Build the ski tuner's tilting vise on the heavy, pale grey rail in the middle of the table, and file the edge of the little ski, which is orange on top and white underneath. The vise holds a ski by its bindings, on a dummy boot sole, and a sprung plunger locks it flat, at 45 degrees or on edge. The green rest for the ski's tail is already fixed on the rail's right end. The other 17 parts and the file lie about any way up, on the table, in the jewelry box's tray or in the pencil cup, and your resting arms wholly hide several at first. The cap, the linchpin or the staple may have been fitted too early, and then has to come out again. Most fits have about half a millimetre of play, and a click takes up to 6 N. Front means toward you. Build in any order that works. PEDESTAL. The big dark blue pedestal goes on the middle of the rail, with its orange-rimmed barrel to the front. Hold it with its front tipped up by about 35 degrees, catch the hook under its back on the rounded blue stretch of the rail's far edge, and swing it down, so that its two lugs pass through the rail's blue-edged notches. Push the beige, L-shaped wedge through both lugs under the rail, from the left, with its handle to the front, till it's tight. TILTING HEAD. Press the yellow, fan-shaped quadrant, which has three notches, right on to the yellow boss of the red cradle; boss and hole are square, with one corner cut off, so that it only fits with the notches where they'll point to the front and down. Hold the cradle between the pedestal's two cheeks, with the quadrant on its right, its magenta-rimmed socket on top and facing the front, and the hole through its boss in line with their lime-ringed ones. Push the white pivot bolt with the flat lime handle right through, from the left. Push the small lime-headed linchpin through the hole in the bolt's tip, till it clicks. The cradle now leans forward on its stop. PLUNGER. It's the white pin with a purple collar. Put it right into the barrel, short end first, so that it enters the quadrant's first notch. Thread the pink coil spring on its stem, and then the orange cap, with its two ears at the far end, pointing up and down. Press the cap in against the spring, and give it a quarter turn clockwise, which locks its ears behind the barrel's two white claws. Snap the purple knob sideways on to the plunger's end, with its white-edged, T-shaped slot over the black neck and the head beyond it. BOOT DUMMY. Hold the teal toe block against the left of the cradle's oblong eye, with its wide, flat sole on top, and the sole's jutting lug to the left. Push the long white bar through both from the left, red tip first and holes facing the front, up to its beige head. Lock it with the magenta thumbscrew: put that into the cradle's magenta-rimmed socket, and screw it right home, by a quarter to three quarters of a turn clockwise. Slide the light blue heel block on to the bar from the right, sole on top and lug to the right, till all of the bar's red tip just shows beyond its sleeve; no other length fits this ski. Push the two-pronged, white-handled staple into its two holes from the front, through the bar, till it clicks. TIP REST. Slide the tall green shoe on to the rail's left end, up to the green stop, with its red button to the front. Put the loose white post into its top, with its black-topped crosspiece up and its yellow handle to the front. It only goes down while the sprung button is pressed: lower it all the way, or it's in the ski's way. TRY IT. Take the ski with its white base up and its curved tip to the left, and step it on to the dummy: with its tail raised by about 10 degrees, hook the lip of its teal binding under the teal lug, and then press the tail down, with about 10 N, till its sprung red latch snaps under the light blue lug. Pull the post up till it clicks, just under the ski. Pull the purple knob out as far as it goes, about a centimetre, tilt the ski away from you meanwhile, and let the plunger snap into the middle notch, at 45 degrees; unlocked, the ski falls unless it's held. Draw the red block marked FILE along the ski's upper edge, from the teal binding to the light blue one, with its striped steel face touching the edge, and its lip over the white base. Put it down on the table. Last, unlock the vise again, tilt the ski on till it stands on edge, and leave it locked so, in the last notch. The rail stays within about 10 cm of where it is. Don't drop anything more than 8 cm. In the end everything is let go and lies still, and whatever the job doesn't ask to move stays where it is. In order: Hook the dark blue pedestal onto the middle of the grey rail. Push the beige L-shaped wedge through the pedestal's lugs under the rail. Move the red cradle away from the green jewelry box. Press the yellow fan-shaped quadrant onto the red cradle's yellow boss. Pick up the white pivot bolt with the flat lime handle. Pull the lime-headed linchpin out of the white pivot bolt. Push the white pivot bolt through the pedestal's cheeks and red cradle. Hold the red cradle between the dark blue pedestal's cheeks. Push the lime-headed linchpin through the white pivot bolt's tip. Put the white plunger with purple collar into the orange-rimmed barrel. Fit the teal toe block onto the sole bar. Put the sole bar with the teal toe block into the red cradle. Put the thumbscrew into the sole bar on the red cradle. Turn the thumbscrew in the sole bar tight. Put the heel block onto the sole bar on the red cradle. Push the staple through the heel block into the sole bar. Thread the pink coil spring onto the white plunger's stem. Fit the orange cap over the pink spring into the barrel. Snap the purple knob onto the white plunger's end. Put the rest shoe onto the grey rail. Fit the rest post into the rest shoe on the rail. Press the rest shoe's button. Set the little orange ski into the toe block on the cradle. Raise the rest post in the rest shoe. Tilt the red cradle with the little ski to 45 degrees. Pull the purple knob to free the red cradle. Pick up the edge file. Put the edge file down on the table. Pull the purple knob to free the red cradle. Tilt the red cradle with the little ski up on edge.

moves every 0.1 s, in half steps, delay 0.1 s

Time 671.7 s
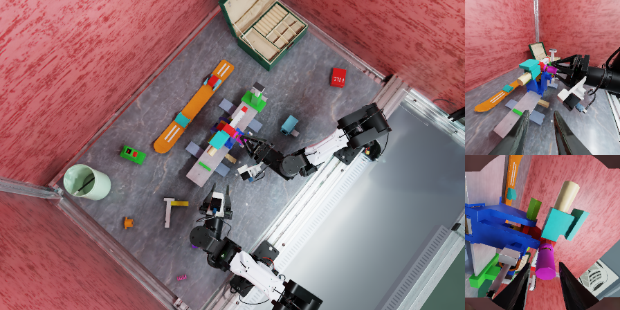C578 R507787327421499562476408468041 L489785287518514597598499482034

R490502491503494497500
R492502491503494497500
R492502493503496497500
R495502496
R497504497
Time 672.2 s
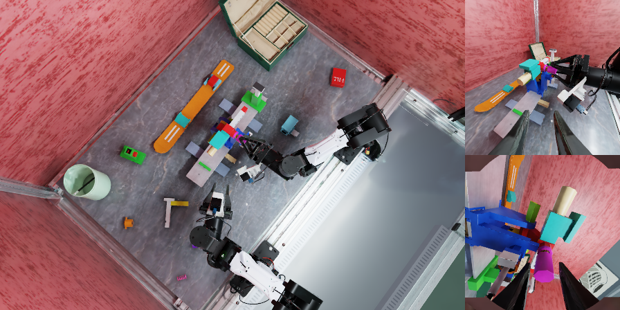C578 R506787326420499560476409467041 L489785287518514597598499482034

R500504500
hold
hold
hold
R502500501500500500495
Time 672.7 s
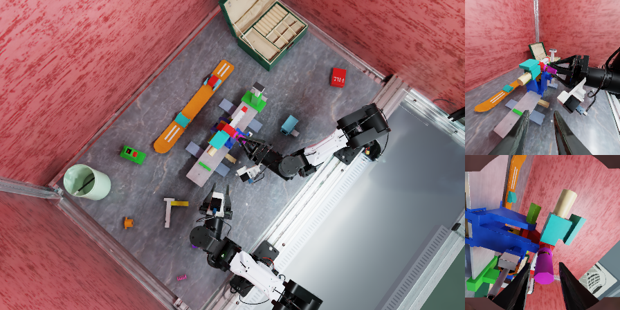C578 R505788326420500560475409466041 L489785287518514597598499482034

R500500500500500500495
R500500500500500500490
R502500501500500500490
R500500500500500500490
R502500501500500500490
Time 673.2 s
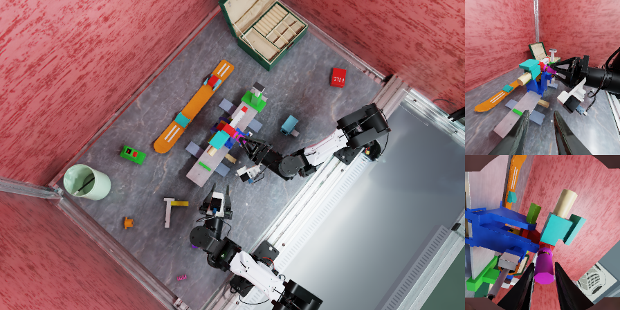C578 R505788326420500560475409466025 L489785287518514597598499482034

R500500500500500500490
R500500500500500500490
R500500500500500500495
R502502501500500500495
R502500501498500499495
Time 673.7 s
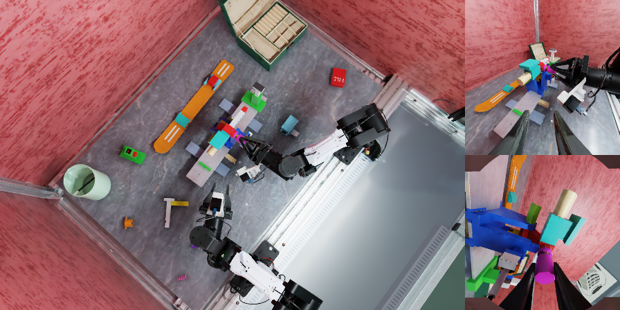C578 R505788326420500560475409466024 L489785287518514597598499482034

R500500500500500500505
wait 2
R500500500475500517500
R499500502450500537500
R497500503429500551500
R497500503418498560500
R496500505412498564500
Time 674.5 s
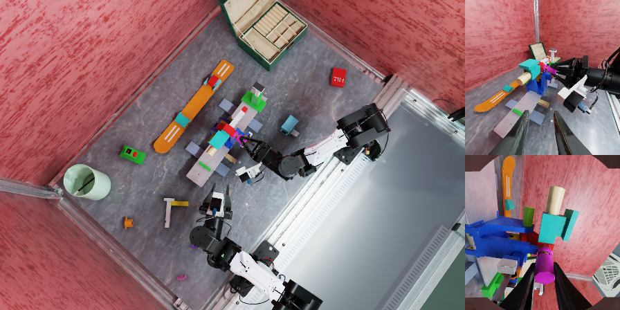C578 R505788326420500560493401491024 L489785287518514597598499482034

R494500504411498566500
R494498504409498567500
R494498504409498567500
R496498505406500569500
R494498504406500569500
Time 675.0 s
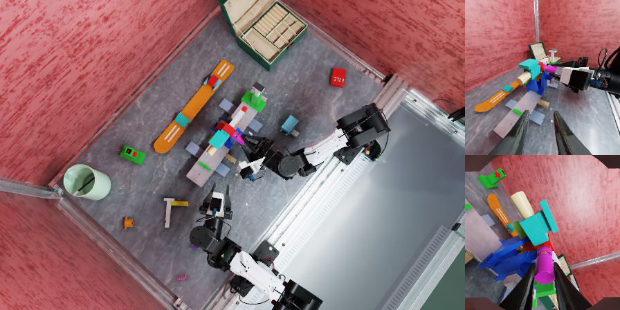C578 R505788326420500559530414541024 L489785287518514597598499482034

R494496506406500570500
R491494508408500571500
R491494508408500571500
R494494506406500570500
R494494506406500570500
